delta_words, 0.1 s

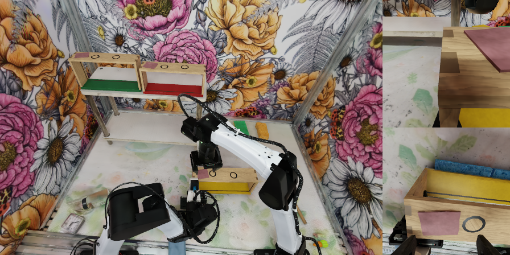R 77 635 383, 4 100 -4, 99 -3 16, 65. L 33 737 371, -1 20 98, 100 1 1, 7. Camera 790, 3 72 69, 100 -4 0

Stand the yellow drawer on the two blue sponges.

R left 8 away 7 tipaway 2 tipleft 2 close 1 L left 10 down 28 near 5 tipnear 3 cw 1 tipleft 9 close 7
